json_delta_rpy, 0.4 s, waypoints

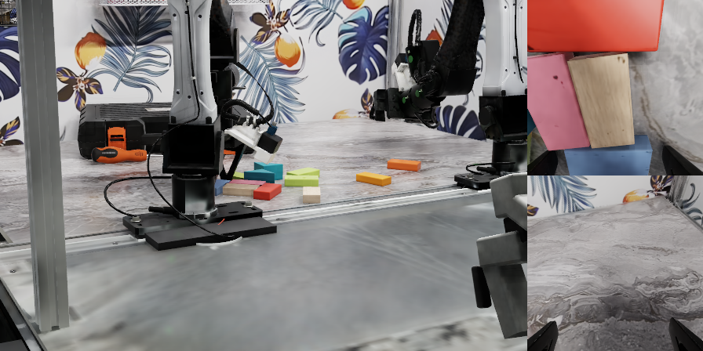R 396 -333 67, 90 -13 -42, -18 -98 -10, 91. L 183 186 20, 0 -1 -100, -69 73 0, 85. Camera -1104 759 360, 87 -45 -23, -46 -89 0

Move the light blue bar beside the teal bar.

{"left": {"position": {"x": 0.9, "y": -0.4, "z": 1.0}, "rotation": {"roll": -0.2, "pitch": -0.5, "yaw": 0.0}, "grip": 0.56}}
